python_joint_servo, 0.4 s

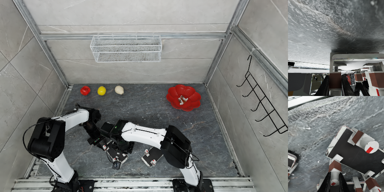R joints 65 116 93 -67 0 -100, 163 48 75, -1 1 -100, 26 97 1, 14. L joints -13 102 60 -72 31 -49, 191 170 56, -45 -43 -78, 68 -73 1, 17. Camera -122 -57 879, 65 0 -76, -1 -100 0
right.servo_j([1.140, 2.026, 1.630, -1.166, -0.006, -1.753])
right.gripper.move(0.014)
left.servo_j([-0.233, 1.784, 1.052, -1.253, 0.548, -0.849])
left.gripper.move(0.017)

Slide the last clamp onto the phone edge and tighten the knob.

right.servo_j([1.150, 2.044, 1.667, -1.210, 0.009, -1.798])
right.gripper.move(0.000)
left.gripper.move(0.000)
